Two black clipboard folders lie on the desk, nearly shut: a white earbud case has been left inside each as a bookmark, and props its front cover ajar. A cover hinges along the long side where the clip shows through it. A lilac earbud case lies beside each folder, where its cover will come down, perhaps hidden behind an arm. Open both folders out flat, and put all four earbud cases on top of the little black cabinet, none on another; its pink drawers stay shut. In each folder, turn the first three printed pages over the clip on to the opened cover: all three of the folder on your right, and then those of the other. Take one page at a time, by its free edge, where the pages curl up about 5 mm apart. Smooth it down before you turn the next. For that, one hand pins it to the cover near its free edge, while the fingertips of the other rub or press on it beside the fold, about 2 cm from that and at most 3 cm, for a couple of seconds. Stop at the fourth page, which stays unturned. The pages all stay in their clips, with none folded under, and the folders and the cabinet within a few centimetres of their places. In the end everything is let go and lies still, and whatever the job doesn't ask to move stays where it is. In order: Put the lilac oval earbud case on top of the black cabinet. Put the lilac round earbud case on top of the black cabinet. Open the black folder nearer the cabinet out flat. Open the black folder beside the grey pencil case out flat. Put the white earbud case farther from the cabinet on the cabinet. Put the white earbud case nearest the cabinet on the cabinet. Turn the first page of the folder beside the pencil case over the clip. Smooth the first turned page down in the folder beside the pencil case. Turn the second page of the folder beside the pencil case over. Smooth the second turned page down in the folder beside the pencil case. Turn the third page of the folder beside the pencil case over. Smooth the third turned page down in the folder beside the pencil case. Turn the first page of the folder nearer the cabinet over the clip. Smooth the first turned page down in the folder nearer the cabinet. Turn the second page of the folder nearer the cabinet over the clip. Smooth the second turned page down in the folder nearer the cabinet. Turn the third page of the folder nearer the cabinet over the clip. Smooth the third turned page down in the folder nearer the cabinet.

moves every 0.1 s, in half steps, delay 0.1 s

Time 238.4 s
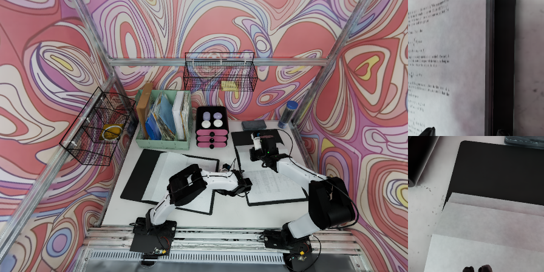C550 R562695386484569570597500523001 L503716347455575549580558484043

R501506496
R502506498 L502496500
R502506498 L504498499
R500504498 L504498499
R499504496 L504498501
R500504498
R502504498
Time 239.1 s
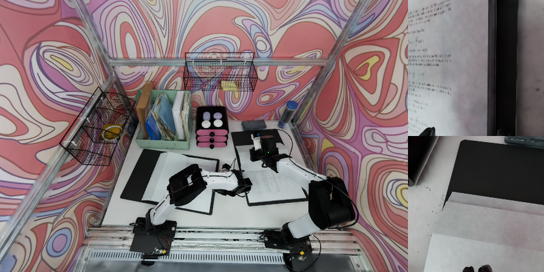C550 R562696386484570570597500523001 L503715347455575549580558484043

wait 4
L497500505
L492500510500496500500
L488500514500494500500
L485500517500492500500
L485500519500492500500
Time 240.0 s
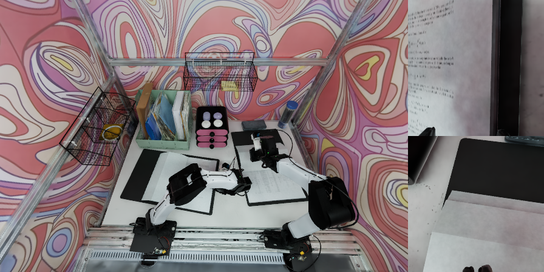C550 R562696386484570570597500523001 L502715348454575548580558485043

L485500517500492500500
L486494525500498500500
L486488535
L487484541500504500500
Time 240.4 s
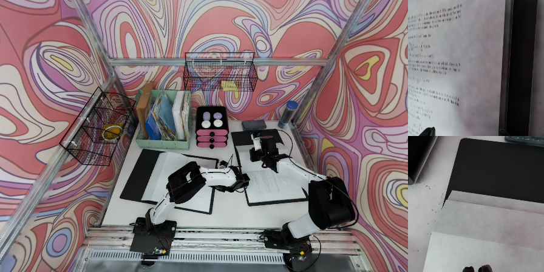C550 R562696386484570570597500523001 L499715351452575546580558488043

L491480542502508498500
L497478537504510497500
L503480528506508497500
L502484524504508497500
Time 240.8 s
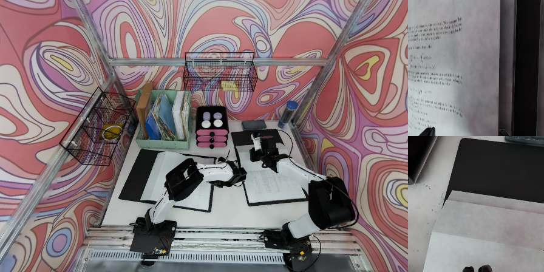C550 R562696386484570570597500523001 L498714356453575546580559486043

L502486522504506497500
L501484526503506495500
L501482528505506495500
L503480528505506495500
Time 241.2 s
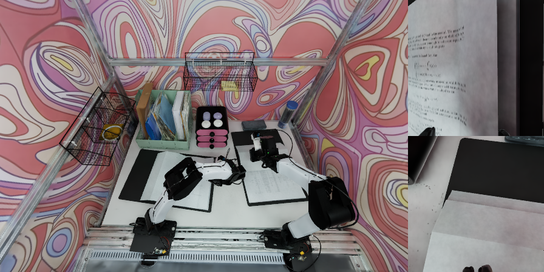C550 R562696386484570570597500523001 L497714358453575546579559484043

L504482522505506495500
L505486517505504495500
L506486513505504495500
L506486513505502495500
